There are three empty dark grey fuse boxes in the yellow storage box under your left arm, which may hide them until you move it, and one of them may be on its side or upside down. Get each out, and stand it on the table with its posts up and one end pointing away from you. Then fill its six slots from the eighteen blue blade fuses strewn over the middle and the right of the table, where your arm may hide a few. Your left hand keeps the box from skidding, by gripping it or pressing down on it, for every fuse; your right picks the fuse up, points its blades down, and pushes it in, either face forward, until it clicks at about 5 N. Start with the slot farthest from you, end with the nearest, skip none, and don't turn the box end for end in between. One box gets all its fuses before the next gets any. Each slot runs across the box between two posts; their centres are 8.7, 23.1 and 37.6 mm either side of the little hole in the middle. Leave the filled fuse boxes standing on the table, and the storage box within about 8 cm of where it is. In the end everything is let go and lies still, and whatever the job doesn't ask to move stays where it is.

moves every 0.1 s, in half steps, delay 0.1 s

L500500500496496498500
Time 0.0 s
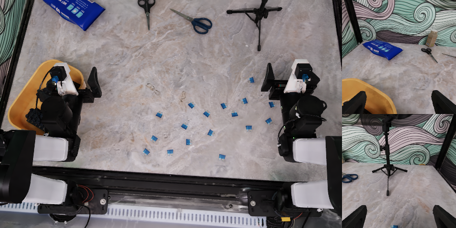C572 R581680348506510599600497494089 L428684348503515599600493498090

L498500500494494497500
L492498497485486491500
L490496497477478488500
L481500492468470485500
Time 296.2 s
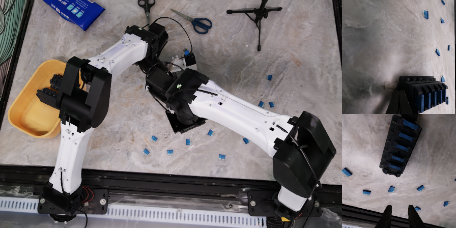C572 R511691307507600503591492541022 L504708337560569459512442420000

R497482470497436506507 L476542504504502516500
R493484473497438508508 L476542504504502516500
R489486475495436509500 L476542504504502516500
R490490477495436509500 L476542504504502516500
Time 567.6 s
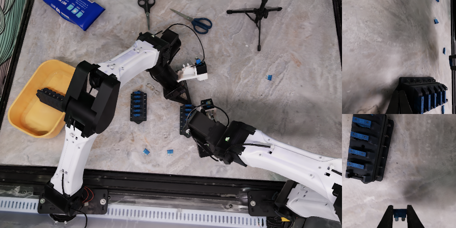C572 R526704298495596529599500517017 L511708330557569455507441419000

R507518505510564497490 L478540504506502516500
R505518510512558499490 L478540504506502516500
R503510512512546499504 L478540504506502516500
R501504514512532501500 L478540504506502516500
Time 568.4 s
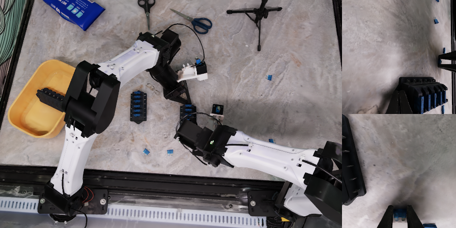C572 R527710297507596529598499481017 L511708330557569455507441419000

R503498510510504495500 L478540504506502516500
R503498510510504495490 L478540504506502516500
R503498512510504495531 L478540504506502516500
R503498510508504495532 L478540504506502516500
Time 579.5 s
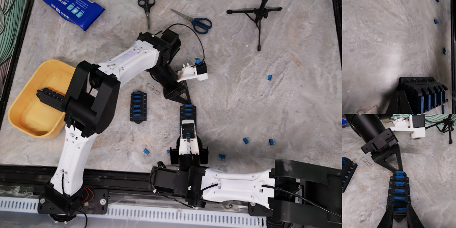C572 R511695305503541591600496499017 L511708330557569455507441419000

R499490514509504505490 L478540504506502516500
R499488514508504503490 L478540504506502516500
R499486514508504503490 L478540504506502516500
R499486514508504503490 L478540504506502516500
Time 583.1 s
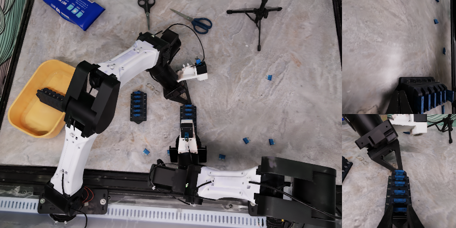C572 R511699306505540592600494497017 L511708330557569455507441419000

L478540504506502516500
R500502500500500500504 L478540504506502516500
R498506500 L478540504506502516500
R498508500500500502514 L478540504506502516500
R496510500 L478540504506502516500
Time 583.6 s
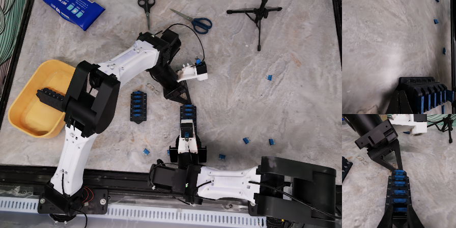C572 R511699306505540592600494497019 L511708330557569455507441419000

R496508500500500502508 L478540504506502516500
R496498500 L478540504506502516500
R494476503505500508500 L478540504506502516500
R494456503505500512500 L478540504506502516500
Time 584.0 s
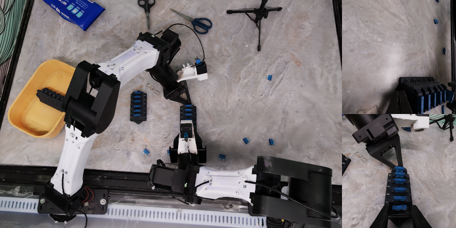C572 R511701306506541591600492497029 L511708330557569455507441419000

R494440503505500510500 L478540504506502516500
R496424502503500508500 L478540504506502516500
R498432502494504505500 L478540504506502516500
R502446500484508504500 L478540504506502516500
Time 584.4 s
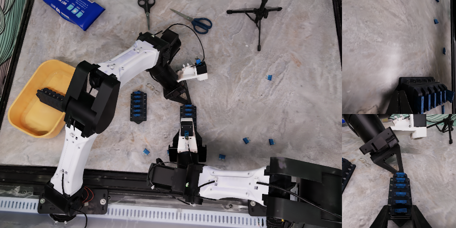C572 R510695306504541591600496497029 L511708330557569455507441419000

R510468499472512505500 L478540504506502516500
R516482494462514506500 L478540504506502516500
R521490492455516509500 L478540504506502516500
R519492490451518511500 L478540504506502516500
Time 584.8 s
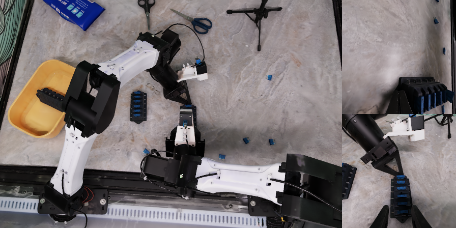C572 R509691307509554584600497491029 L511708330557569455507441419000

R519494486449518513500 L478540504506502516500
R519498484449516515500 L476540504506502516500
R516500482449516515500 L478540504506502516500
R514500483449516515500 L478540504506502516500
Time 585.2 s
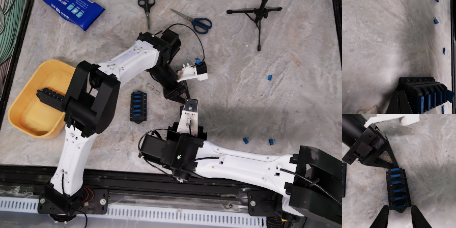C572 R511691307513574566598499481029 L511708330557569455507441419000

R508498483449516515500 L478540504506502516500
R506502483449514515500 L478540504506502516500
R504508483447514513500 L476540504506502516500
R502514482447514511500 L478540504506502516500
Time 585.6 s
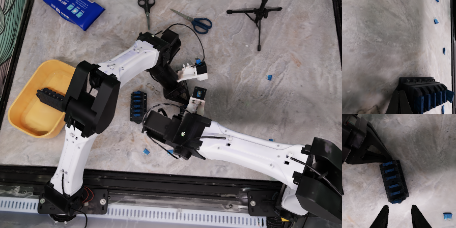C572 R513691307512589544595502470029 L511708330557569455507441419000

R498518482445512511500 L478540504506502516500
R496516480445512511500 L478540504506502516500
R492512483449510511500 L478540504506502516500
R490510483453506511500 L478540504506502516500
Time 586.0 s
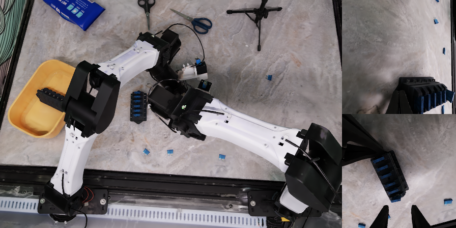C572 R513693307509598518591499459029 L511708330557569455507441419000

R490512483465502508500 L478540504506502516500
R490514483477498506500 L478540504506502516500
R493510487486494503500 L478540504506502516500
R493508493492494503500 L478540504506502516500
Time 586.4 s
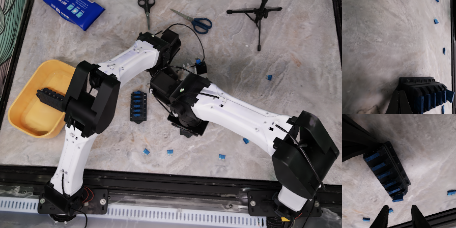C572 R511696306506600501589496455029 L511708330557569455507441419000

R494510497496494500500 L478540504506502516500
R494508501498494500500 L478540504506502516500
R494506503500494500500 L478540504506502516500
R492504503500494502500 L478540504506502516500
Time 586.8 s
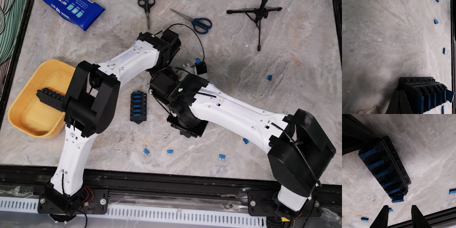C572 R511697305506600498589494455029 L511708330557569455507441419000

R492502505502494502500 L478540504506502516500
R492500505502494502500 L478540504506502516500
R494500505502494502500 L478540504506502516500
R494498505502494502500 L478540504506502516500
R494498505502494502500 L478540504506502516500
R494498505502494502500 L478540504506502516500
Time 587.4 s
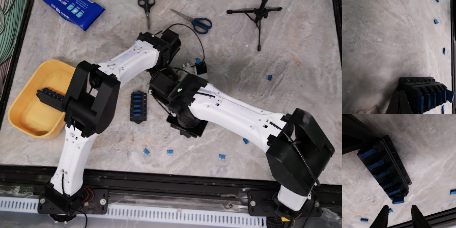C572 R511698305506600498589494455029 L511708330557569455507441419000

R496500502 L478540504506502516500
L478540504506502516500
L478540504506502516500
L478540504506502516500
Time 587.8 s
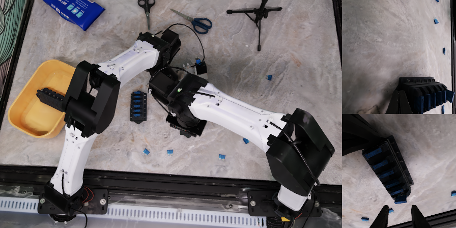C572 R510698306505600499590495457029 L511708330557569455507441419000

L478540504506502516500
R502502500500500498481 L478540504506502516500
R502502500500500498481 L478540504506502516500
R502504500500500498487 L478540504506502516500
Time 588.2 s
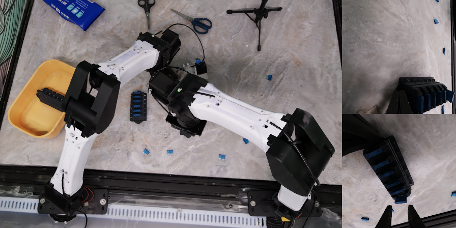C572 R510698306505600499590495457016 L511708330557569455507441419000

R504506502 L478540504506502516500
R504508502500500496500 L478540504506502516500
R504508500 L478540504506502516500
R504510500 L478540504506502516500
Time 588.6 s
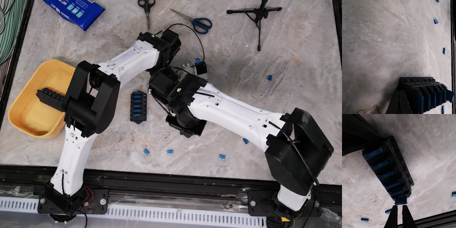C572 R510698306505600498590495458005 L511708330557569455507441419000

R504508500500502496500 L478540504506502516500
R508514499497502494500 L478540504506502516500
R510520497497502492500 L478540504506502516500
R517536490493502489500 L478540504506502516500
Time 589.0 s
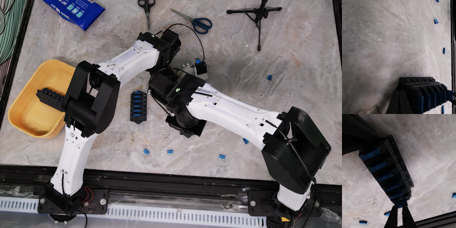C572 R510699306506600498590493458005 L511708330557569455507441419000

R523550484491502487500 L478540504506502516500
R524556482488502485500 L478540504506502516500
R530564477486502481500 L478540504506502516500
R534572475484502479500 L478540504506502516500
R535578472482502478500 L478540504506502516500
R539582470482502478500 L478540504506502516500
R541588468482502476500 L478540504506502516500
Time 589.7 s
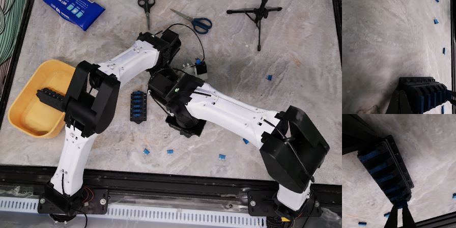C572 R510700306507600497590492458005 L511708330557569455507441419000

R541586468482502476500 L478540504506502516500
R543590466480502476500 L478540504506502516500
R547594463479502474500 L478540504506502516500
R548598461477502474500 L478540504506502516500
R548596461479502474500 L478540504506502516500
R547592463479502474500 L478540504506502516500
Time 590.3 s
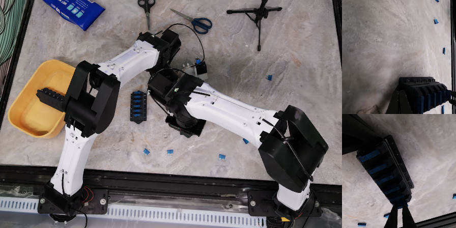C572 R510701306507600497590492458005 L511708330557569455507441419000

R500500500500500500500 L478540504506502516500
R500500500 L478540504506502516500
R502502498 L478540504506502516500
L478540504506502516500
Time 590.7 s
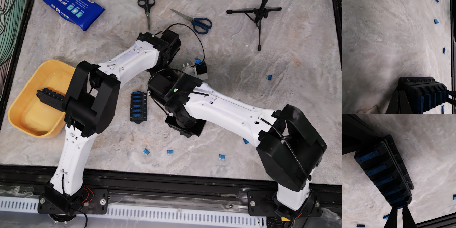C572 R510701306508600496590491458005 L511708330557569455507441419000

R500490500 L478540504506502516500
R500476502504500504500 L478540504506502516500
R512448503504502504500 L478540504506502516500
R526420501504504504500 L478540504506502516500
R550398513502514502500 L478540504506502516500
R573386529500522498500 L478540504506502516500
R578404535498526496500 L478540504506502516500
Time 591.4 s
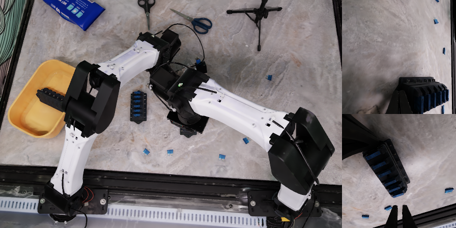C572 R512692308506600498589494455005 L511708330557569455507441419000

R571426527495522494500 L478540504506502516500
R549454505493512495500 L478540504506502516500
R529470493496506496500 L476540504506502516500
R517480488 L478540504506502516500
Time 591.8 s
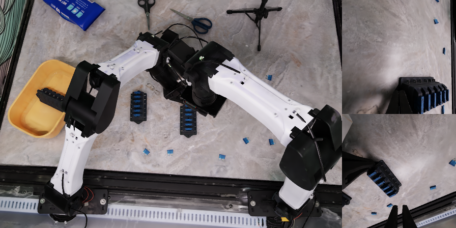C572 R520683314507600496583492445005 L511708330557569455507441419000

R511482489 L478540504506502516500
R509484491 L478540504506502516500
R509484493 L478540504506502516500
R508484495 L478540504506502516500
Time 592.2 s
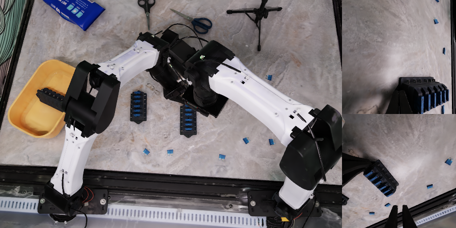C572 R522683313508600494583490445005 L511708330557569455507441419000

R506486495 L478540504506502516500
R504490498 L478540504506502516500
R502496500 L478540504506502516500
L478540504506502516500
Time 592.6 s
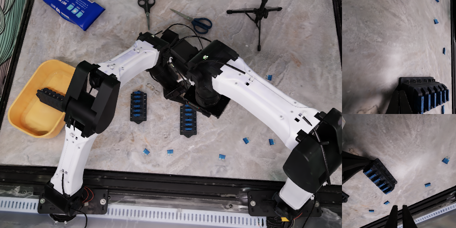C572 R522681312507600495583491445005 L511708330557569455507441419000

L478540504506502516500
L478540504506502516500
L478540504506502516500
L487512507507502507500
L497482508508500501500
L505458510509500493500
L501450514513500493500
L500444516517500490500
L496422522523500488500
L495404529527500485500
L493402529525492489500
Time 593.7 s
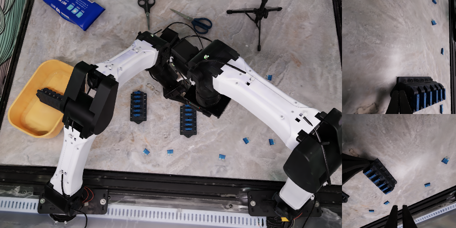C572 R522681313507600495583491445005 L512705330558569457506443418000

L489410527520482496500
L480426522512468503500
L476438518507456509500
R496502498500494500500 L468446519505448512500
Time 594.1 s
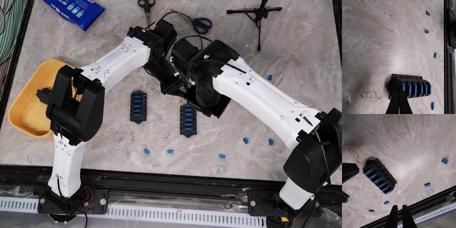C572 R522681313507600495583491445005 L510696331562570465512447416000

R494502497500490500500 L462448526507444513500
R481508486500480502500 L455448531509442513500
R468514477502468502500 L447448531509440513500
R452526461502460504512 L441452530507442513514
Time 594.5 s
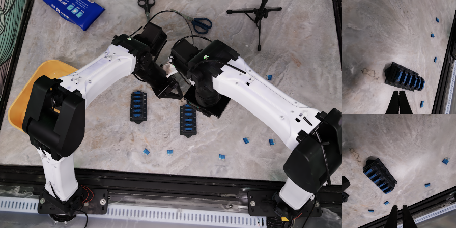C572 R522681312507600495584492447005 L503693330562575477537447423000

R441538448500456504512 L437454530509444513506
R449536455500462504507 L449458529509454509500
R446538461502466504514 L446462525509458509500
R446546461502468504514 L444464524509458509506
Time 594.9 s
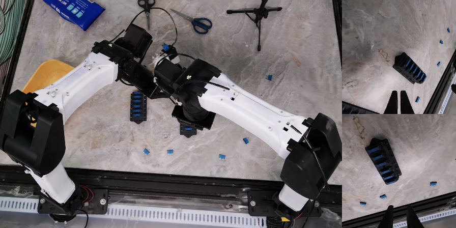C572 R514685305506600497593493464020 L494690331559580491558450436003

R444552457500468504507 L440464520509460509506
R443564453500466502506 L432462519511458509510
R443574455498466502506 L430460519511458511508
R448574459498468500500 L429464517509460511500
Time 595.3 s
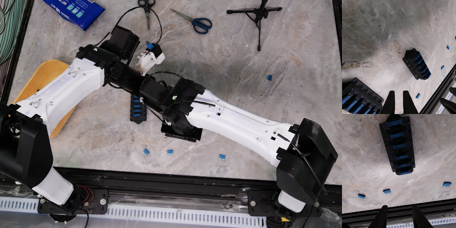C572 R506691299504600499598496479033 L485688331556583500571453448012

R452576465498466502500 L421464518509456511507
R457578468500464504500 L411468511505454514507
R470566477500470502500 L422472508505460512500
R476554482500474502500 L420470508505460514508
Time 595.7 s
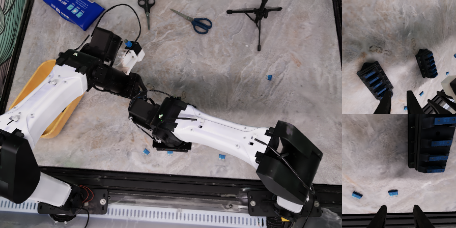C572 R500700293503600500600497494035 L474685332550586510582457463021

R483542490500480502500 L414472504506458516507
R491534491498484500500 L420476504505462514500
R495530490498488498500 L414474502505460514507
R497526488498490496500 L410474501504458516507
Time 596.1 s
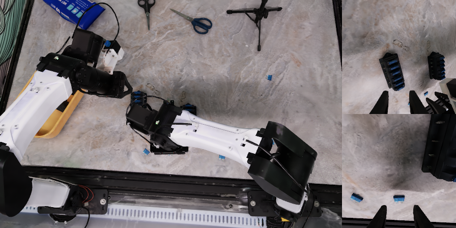C572 R497704293501600501600499501035 L463684332542589518590461479029

R501522488498492496500 L420478500503462514505
R503522488498492496500 L414476501504460516508
R503522488498492496500 L409478497504458516507
R503522488497492494500 L417478498503462514500
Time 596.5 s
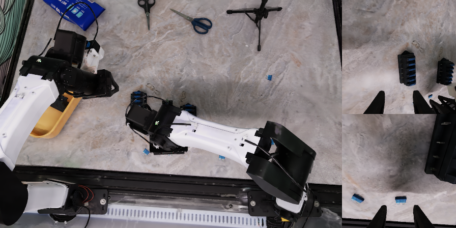C572 R496705293500600501600500502035 L452682332534591523594466497039

R503518490498494496500 L413478497504460516505
R501512494 L409478497504458518505
R502504498 L423480498504464516500
L415478496504458518500
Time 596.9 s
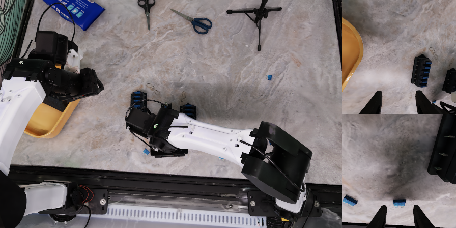C572 R497707291502600500600498505035 L440681331524594526595472515045

L411478495504454520500
L425478497506462516500
L421476496506460518500
L419476496504456520500
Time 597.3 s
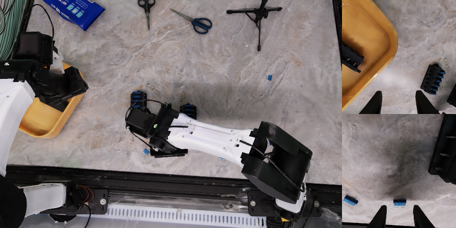C572 R497707291502600500600498506035 L430681330514595527592477533045

L409474497502448522500
L409472499504446524500
L430470503506458520500
L438474502506458520500
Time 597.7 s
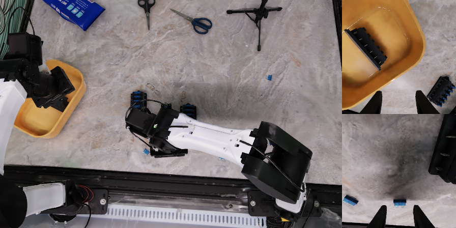C572 R497707291502600500600498506035 L419681329502597526584485552045

L442476504504460520500
L442476504504460520500
L444478504504460520500
L450476503504460520500
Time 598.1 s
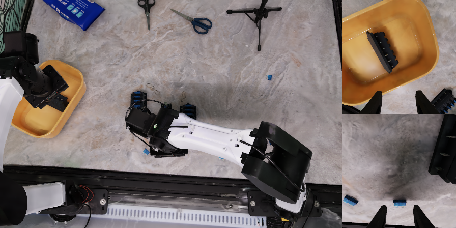C572 R497707291502600500600498506035 L414681329492597524575490565045

L454476503504462520500
L458476502506466518500
L460478502504460520500
L460478500502454522500
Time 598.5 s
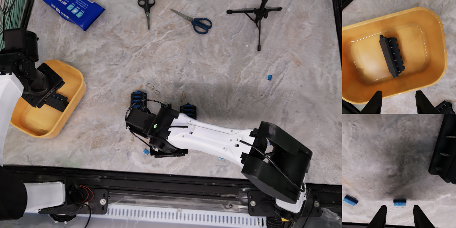C572 R497707291502600500600498506035 L410681329484597521565494576045

L462478502502458522500
L468478499504464520500
L476476498506476518500
L480474500508484515500
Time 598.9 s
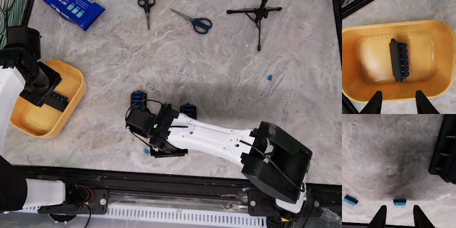C572 R497707291502600500600498506035 L407682329477596515551499586045

L480474502507490513500
L482476502505492512500
L482476502505494512500
L482476504505496512500
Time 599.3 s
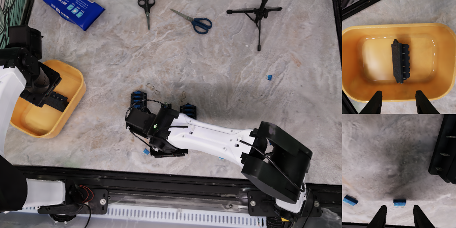C572 R497707291502600500600498506035 L407681328474596514548500588045

L486480503505496510500
L490484501505498506500
L496490498
L498492498
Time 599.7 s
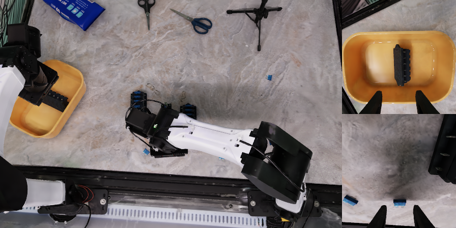C572 R497707291502600500600498506035 L405679329470594515546501589045

L500492500
L500496500
hold
hold
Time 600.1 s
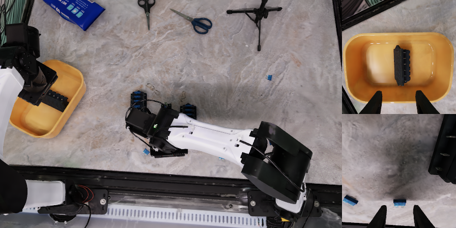C572 R497707291502600500600498506035 L405678329470594516546500589045

hold
R500502500
R500504498
R500508498
R498512496
R496514498
R492516499500498502500
R492514501
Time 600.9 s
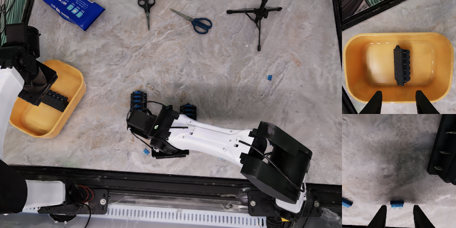C572 R498709291503600500600497506035 L405678329470594516546500589045

R492512501
R494512501
R494510501
R494510501
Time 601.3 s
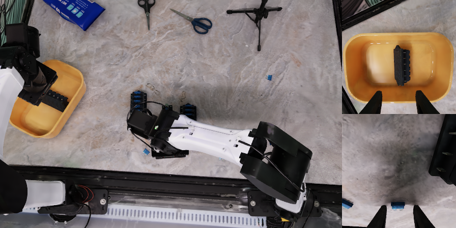C572 R498709291502600500600498506035 L405678329470594516546500589045

R496508498
R496504498
hold
hold
